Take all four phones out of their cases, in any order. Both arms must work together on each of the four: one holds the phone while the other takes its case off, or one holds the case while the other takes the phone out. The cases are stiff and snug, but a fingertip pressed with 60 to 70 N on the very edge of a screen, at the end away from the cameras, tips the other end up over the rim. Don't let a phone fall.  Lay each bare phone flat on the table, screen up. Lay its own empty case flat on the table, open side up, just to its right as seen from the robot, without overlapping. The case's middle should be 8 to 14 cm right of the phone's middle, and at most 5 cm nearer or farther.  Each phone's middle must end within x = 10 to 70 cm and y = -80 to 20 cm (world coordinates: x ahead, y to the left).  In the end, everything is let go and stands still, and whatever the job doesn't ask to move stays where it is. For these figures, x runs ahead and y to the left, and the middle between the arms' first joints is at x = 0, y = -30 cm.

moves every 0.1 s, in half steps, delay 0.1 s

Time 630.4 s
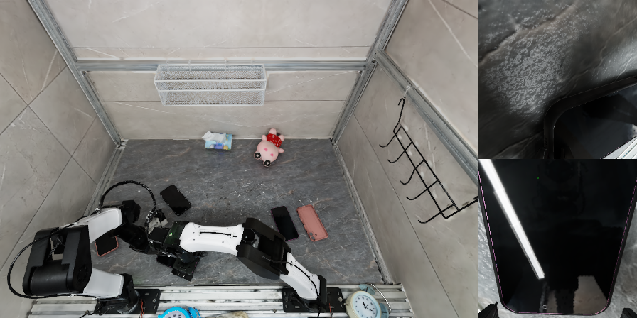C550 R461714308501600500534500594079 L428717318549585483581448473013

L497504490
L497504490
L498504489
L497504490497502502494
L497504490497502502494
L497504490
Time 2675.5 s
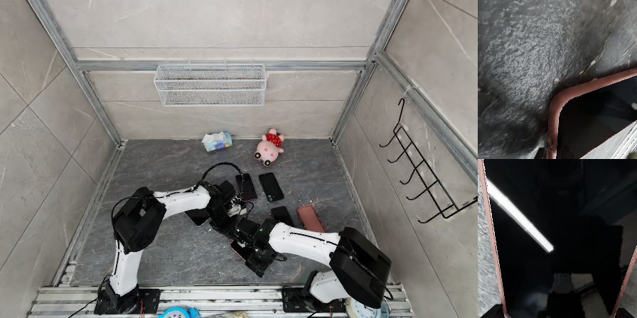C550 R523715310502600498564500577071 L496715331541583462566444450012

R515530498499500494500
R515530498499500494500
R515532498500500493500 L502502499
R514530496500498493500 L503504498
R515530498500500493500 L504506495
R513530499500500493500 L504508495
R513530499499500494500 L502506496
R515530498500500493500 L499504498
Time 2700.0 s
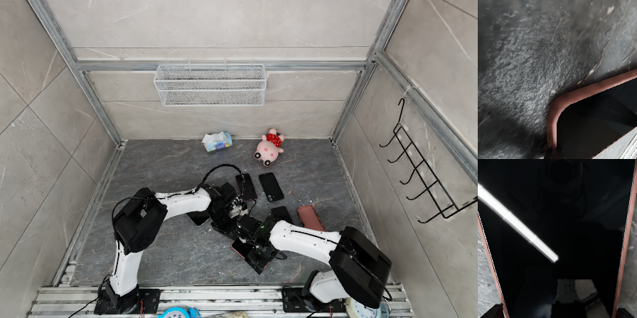C550 R523715312500600499570500572072 L497716331543583464565444448001

R506516494 L487590505512504521500
R506516494 L487592505512504521500
R506516494 L487590505513504522500
R506516494 L487590505513504522500
R506516494 L487590505512504521500
R506516494 L487590505512504521500
R508522490495500496500 L487590505512504521500
R510528489494500494500 L487590505512504521500
R511532487491500493500 L487590505512504521500
R514536485491500493500 L487590505512504521500
R515540482490500492500 L487590505512504521500
R516546479490500492500 L487590505512504521500
R517546481490500492500 L487590505512504521500
R515542482491500493500 L487590505512504521500
R512538484493500495500 L487590505512504521500
R512538484493500495500 L487590505512504521500
R512540484491500493500 L487590505512504521500
R512540484491500493500 L487590505512504521500
R512540484491500493500 L487590505512504521500
R512538484493500495500 L487590505512504521500
R512538484493500495500 L487590505512504521500
R512538484493500495500 L491590501509504516500
R512538484493500495500 L496588498506506510500
R512538484491500493500 L496588498506506510500
R512540484491500493500 L502588492503506505500
R512540484491500493500 L507586489500508500500
R513538483491500493500 L507586489500508500500
R513538483493500495500 L507586489501508502500
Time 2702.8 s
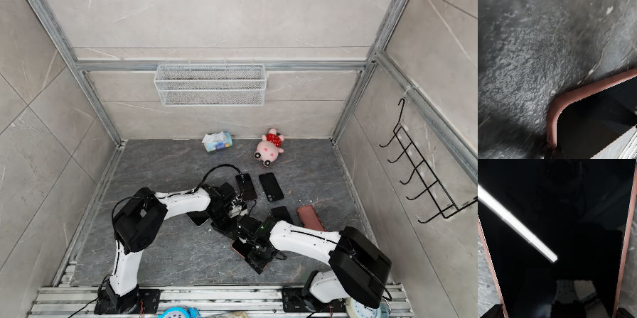C550 R523715312500600499570500572072 L497716331544582463564442449001

R513538483491500493500 L506588490503508505500
R513540483491500493500 L506588490504508507500
R512540484491500493500 L506588490507508508500
R513538483491500493500 L506588490507508508500
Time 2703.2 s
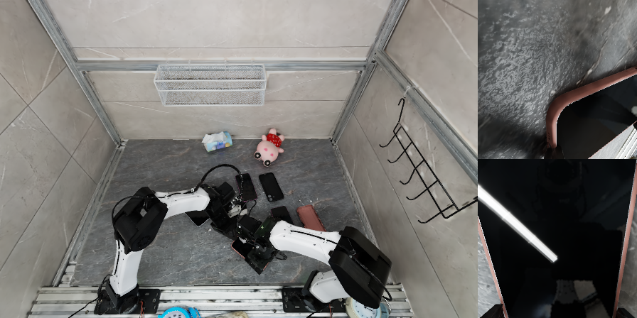C550 R523715312500600500570500572072 L497716331546580462563440450001

R513538483493500495500 L506588490507508508500
R513538483491500493500 L507586489507508508500
R513538483491500493500 L507586489507508508500
R512540484491500493500 L506588490503508505500
R513540483491500493500 L505588488502508503500
R513538483491500493500 L503590489498508501500
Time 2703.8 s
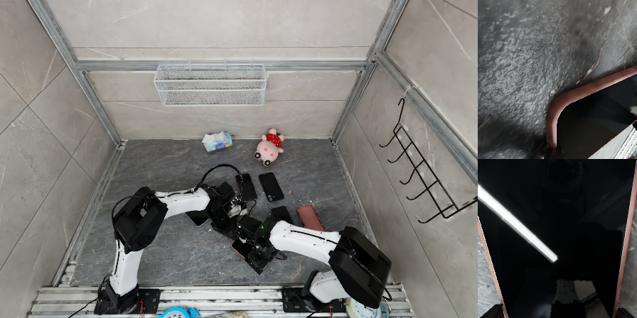C550 R523715312500600500570500572072 L497716331546580461562440450001

R513538483491500493500 L502592487498508501500
R513538483491500493500 L504590486499508503500
R513540483491500493500 L504590486503508505500
R515540482491500493500 L504590486505508509500
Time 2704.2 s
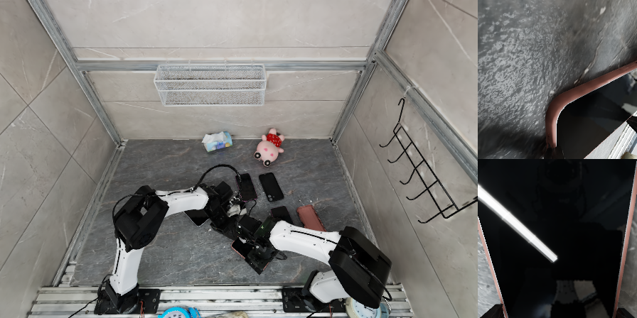C550 R523715312500600500570500572072 L497716332550576458559434453001

R515540482491500493500 L504590486506508510500
R513538483491500493500 L504590486506508510500
R512538484493500495500 L502590487506508510500
R512538484493500495500 L502590487507508512500
R513538483491500493500 L504590486509508511500
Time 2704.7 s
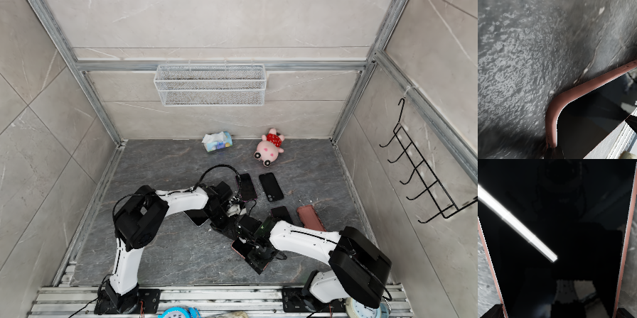C550 R523716312500600500570500572072 L497716332551575458558434453001

R512538484491500493500 L504590486509508511500
R512538484491500493500 L500592488506508510500
R513538483491500493500 L497594488504508507500
R515540482491500493500 L496596489501508506500
R515540482491500493500 L495598487501508506500
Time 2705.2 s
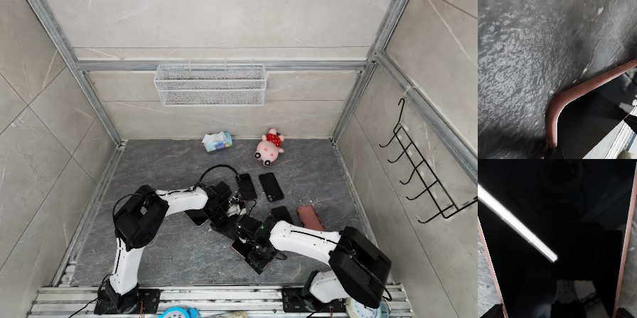C550 R523716312500600500570500572072 L497716332553573456557431454001

R513538483491500493500 L495598487503508510500
R512538484493500495500 L495598487505508513500
R513538483491500493500 L495598487509508516500
R513538483491500493500 L495598487509508516500
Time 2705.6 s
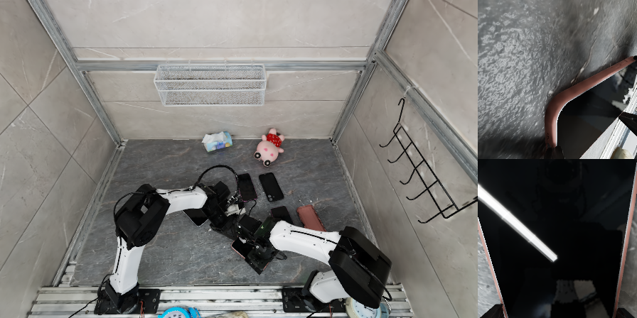C550 R523716312500600500570500572072 L497716332555570454554428456001

R512538484491500493500 L493598488510508517500
R513538483491500493500 L495598487510508517500
R513538483491500493500 L495598487510508517500
R515540482491500493500 L496598489510508517500
R515540482491492493500 L493598488510508517500
R513538483490486494500 L495598487510508517500
R512538484491480496500 L495598487511508519500
R513538483491474496500 L495598487511508519500
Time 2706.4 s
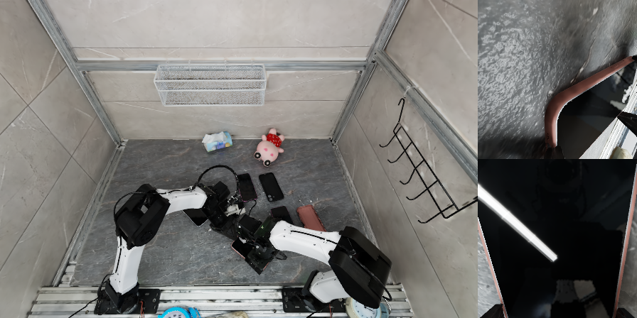C550 R523716312500600499569501572072 L497716332556569454554428457001

R513540483491476493500 L494598490511508519500
R510538485493480495500 L493598488511508519500
R510538485493484495500 L495598487511508519500
R512540484493486495500 L495598487511508519500
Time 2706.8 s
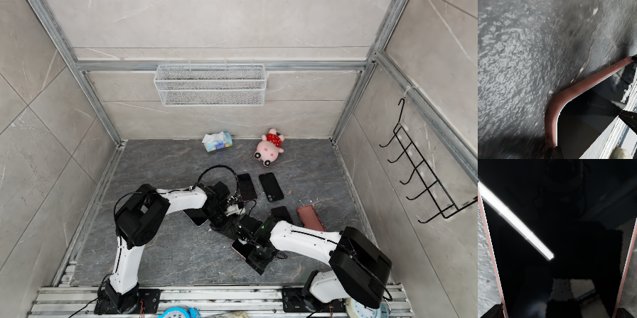C550 R523716312500600499565501576072 L497716332556569454554428457001

R512540484493488495500 L494598490511508519500
R510538485493488495500 L493598488511508519500
R510538485493488495500 L495598487511508519500
R510538485493488495500 L495598487511508519500
R510538485493494495500 L493598488511508519500
R510538485493498495500 L493598488511508519500
R510538485493498495500 L496598489511508519500
R512538484493498495500 L495598487511508519500
R510538485493498495500 L495598487511508519500
R510538485493496495500 L493598488511508519500
R510538485493498495500 L494598490511508519500
R512538484491498493500 L495598487511508519500
R512540484491498493500 L495598487511508519500
R512540484491498493500 L493598488511508519500
R512538484491498493500 L498594480510510517500
R512538484493498495500 L502590476506510515500
R512538484493498495500 L503588470505510513500
R512540484491498493500 L503588470505510513500
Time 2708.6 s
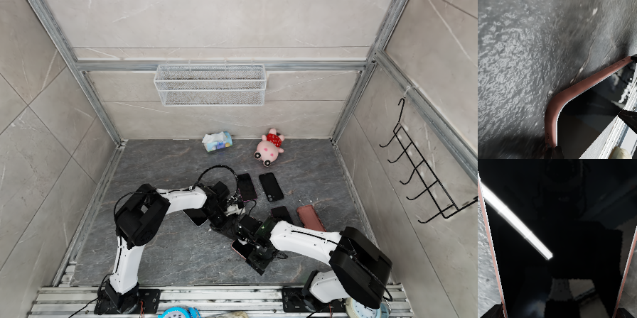C550 R523716312500600499565501576072 L497716332556569454554427457001

R510540485491498493500 L506584466503512512500
R510538485493498495500 L510582462503512512500
R512540484491498493500 L511578456500514512500
R512540484491498493500 L514576452499514510500
R512538484491498493500 L513576455499514510500
R512538484493498495500 L513576455499514510500
R512538484493496495500 L513576455499514510500
R512538484491498493500 L513578455499514510500
R510538485491498493500 L513578455499514510500
R512538484491498493500 L513578455499514510500
R512540484491498493500 L513578455499514510500
R512538484491498493500 L513576455499514510500
R512538484491498493500 L513578455499514510500
R512540484491498493500 L513578455499514510500
R512538484491496493500 L513578455499514510500
R512540484491498493500 L513578455499514510500
R512540484491498493500 L513578455499514510500
R512538484491498493500 L513576455499514510500
R512538484491498493500 L513576455500514512500
R512538484491498493500 L513578455500514512500
R512540484491498493500 L513578455500514512500
R512538484491498493500 L513578455500514512500
R512540484491498493500 L513578455500514512500
R512540484491498493500 L513578455500514512500
R512538484491498493500 L513578455500514512500
R512538484491498493500 L513576455499514510500
R512538484491498493500 L513578455499514510500
R513544483491498493500 L513576455500514512500
R517548481490498492500 L513576455500514512500
R517552478489498490500 L513578455500514512500
R517554478489498490500 L513578455500514512500
R517554478490498492500 L513578455500514512500
R518552480490498492500 L513576455500514512500
R518552480490498492500 L513576455500514512500
R518552480490498492500 L513576455500514512500
R517552478490498492500 L513576455500514512500
R517552478490498492500 L513576455500514512500
R517552478490498492500 L513578455500514512500
R518552480490498492500 L513576455500514512500
R518552480490498492500 L512578458498514508500
R517552478490498492500 L513580460498514504500
R517552478490498492500 L513580462497514502500
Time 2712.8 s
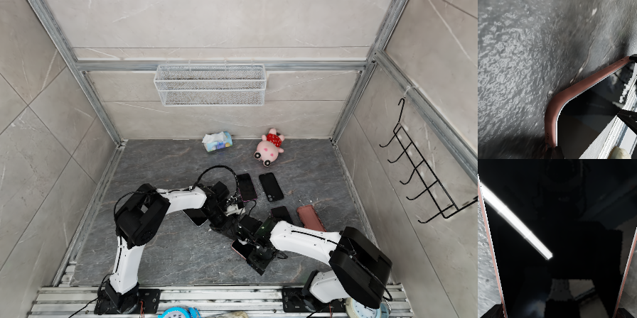C550 R523716312500600499565501576072 L497716332557567453553426458001

R517552478490498492500 L514580464496514500500
R518552480490498492500 L514580464497514502500
R518552480490498492500 L514580464500514504500
R518552480490498492500 L514580464502514508500
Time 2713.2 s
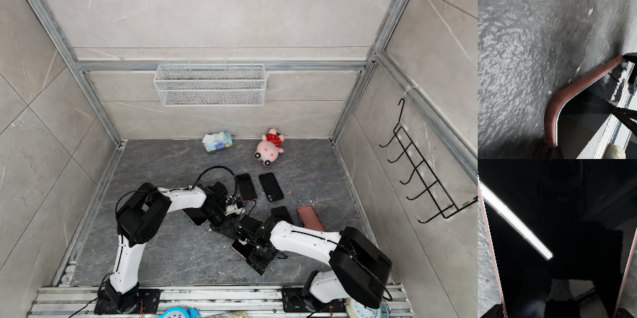C550 R523716312500600499565501576072 L497716332560563451549422461001

R517552478490498492500 L514580464505514509500
R517552478490498492500 L514582464506514510500
R517552478490498492500 L514582464506514510500
R518552480490498492500 L514580464506514510500
R518552480490498492500 L514582464506514510500
R520554479489498490500 L514582464506514510500
R525554479490498487500 L514580464506514510500
R526556478490498487500 L514580464506514510500
R531558477489498485500 L514580464506514510500
R531558477491498484500 L514580464506514510500
R531558477489498485500 L514580464506514510500
R529558478489498485500 L514580464506514510500
R528558477489498485500 L514580464506514510500
R528558477489498485500 L514580464506514510500
R528558477489498485500 L514580464506514510500
R528558477489498485500 L514580464506514510500
R528558477489498485500 L514580464506514510500
R532568475489498485500 L514580464506514510500
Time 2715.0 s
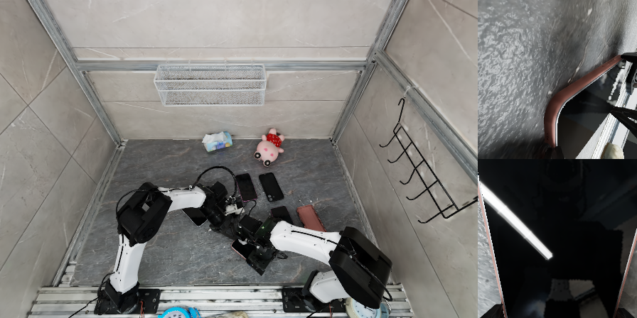C550 R523716312500600499565501576072 L497716332561562450549422462001

R535580473488498484500 L514580464506514510500
R538590471488498484500 L514580464506514510500
R539598468488498484500 L514580464506514510500
R541602467487498482500 L514580464506514510500
R543604466487498482500 L514580464506514510500
R543604466487498482500 L514580464506514510500
R543604466487498482500 L514580464506514510500
R543604466487498482489 L514580464506514510500
R543602466487498482489 L514580464506514510500
R543602466487498482490 L514580464506514510500
R546618464486498480491 L508582465508512514500
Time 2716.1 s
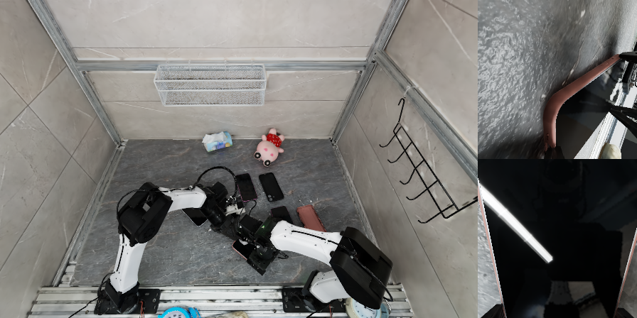C550 R525715311503600498565500576071 L499716331563559449545419462000

R537628469488496484491 L500582468508512518500
R530624473491496489490 L496580470509510520500
R534646471489496485490 L494584471510510522500
R519632482493494492490 L484584472509510527500
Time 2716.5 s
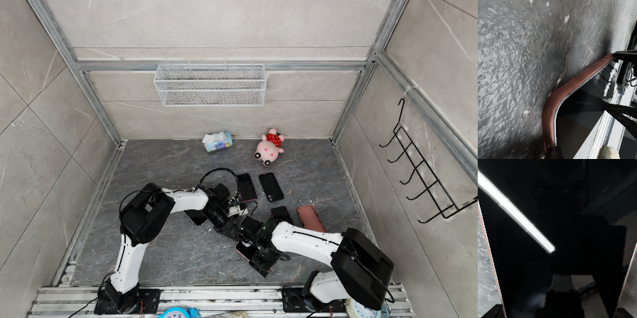C550 R527714310505600496566500575071 L501716330564556448541417462000

R522658478491494489490 L483582475510510529500
R514646485494494494490 L478580478507508528500
R500500500500500500490 L478580478508508530500
R500500500500500500490 L478568478506506526500
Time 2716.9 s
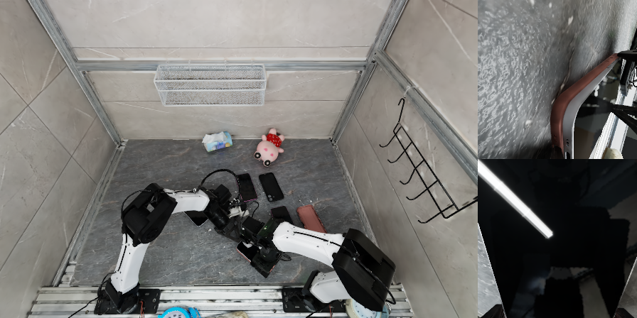C550 R528713309505600495566501575071 L502718329564557448541418460000

R508536493 L476568479506506526500
R508540493497498495490 L469568483504504527500
R507526491 L469568486504504527500
R513524490496498493490 L480528493502502515514
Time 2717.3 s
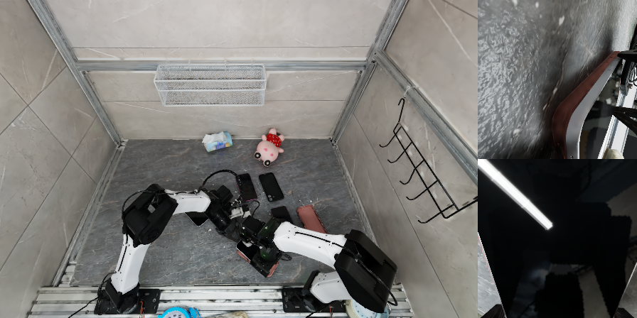C550 R527715310503600496566501575071 L503718329563557448540418459000

R514524487496498493490 L491486501498500501508
R514524487496498493490 L489488502499500503506
R509524492496498493490 L486496504503500505500
R510522494496500493490 L483488507503500505500
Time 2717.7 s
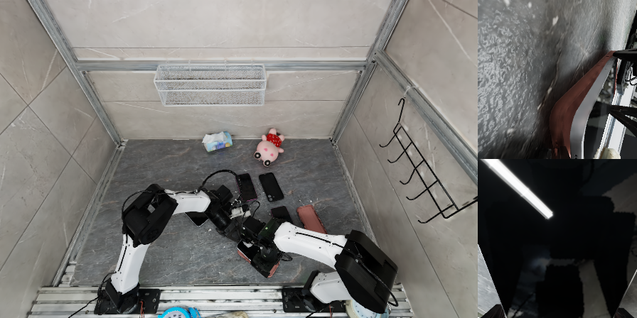C550 R528715309504600495566501575071 L503717328564556447539417460007

R510522494496500493490 L478482510503500505500
R509522492496498493490 L473478513510500517500
R509522492496498493490 L469472514516498528500
R509522492496498493490 L467468519523496535500
R509522492496498493490 L467462524527494538500
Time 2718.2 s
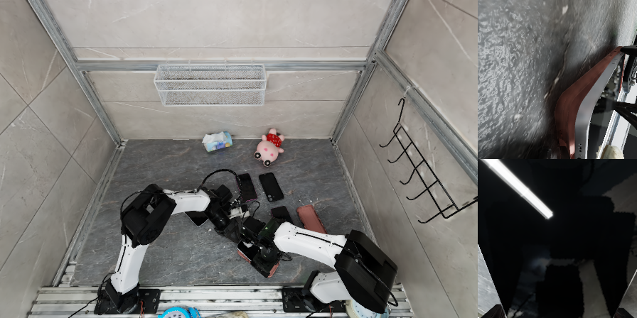C550 R528715309504600495566501575071 L500717329558564450548423457007

R509522492496498493490 L473458525528494539500
R509522492496498493490 L476452526528494539500
R509522492496498493490 L475450524527492538500
R509522492496498493490 L470450524527492538500
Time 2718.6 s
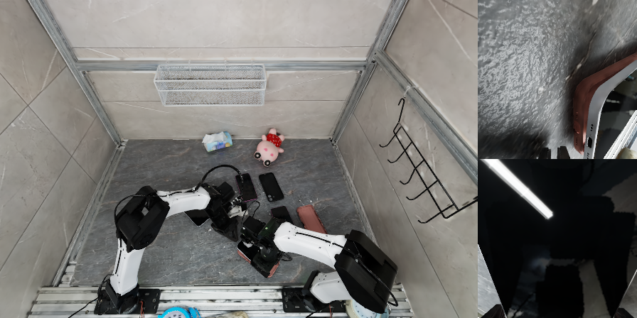C550 R528715309504600495566501575071 L497715330546578458560437450007

R509522492496498493490 L474456520500454544540
R509522492496498493490 L481460516477418548540
R509522492496498493490 L486464513459386549540
R509522492497498495490 L491464512450370550540
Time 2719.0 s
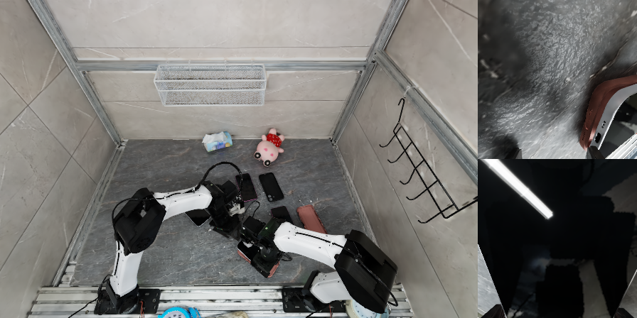C550 R528715309504600495566501575071 L495714331535587465585455473056

R509522492496498493490 L495460512448362549536
R509522492496498493490 L493466509444358551517
R509522492496498493490 L492468507442356552500
R509522492496498493490 L495468507442356552500
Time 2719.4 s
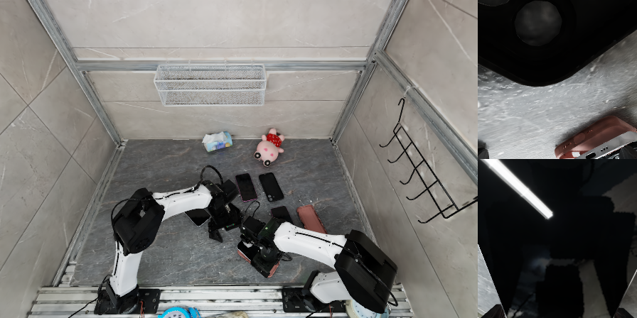C550 R528715309504600495566501575071 L496713332536587466591475533091

R509522492496498493490 L507468496460394539500
R509522492496498493490 L517468485478432527500
R509522492496498493490 L525468479493464516500
R509522492496498493490 L522466487501480509500
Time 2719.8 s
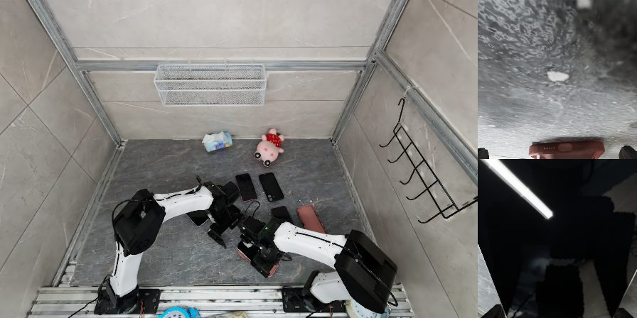C550 R528715309504600495566501575071 L497713330535587466568502574091

R509522492497498495490 L516472500504486502500
R509522492497498495490 L510476508504490500500
R509522492496498493490 L509480511505492497500
R509522492496498493490 L505484509503494498500
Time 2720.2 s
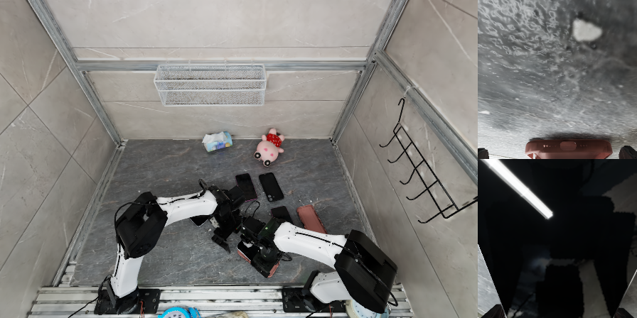C550 R528715309504600495566501575071 L500713327534588468564504577091

R509522492496498493490 L503490505
R509522492497498495490 L500496500
R509522492497498495490 L496500500
R509522492496498493490 L493498500
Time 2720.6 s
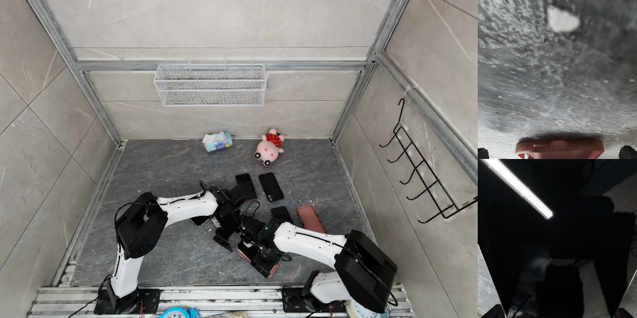C550 R528715309504600495566501575071 L502714327535588469563502577091

R509522492496498493490 L492494502
R509522492497498495490 L492492502
R509522492496498493490 L491492501
R509522492496498493490 L491492501
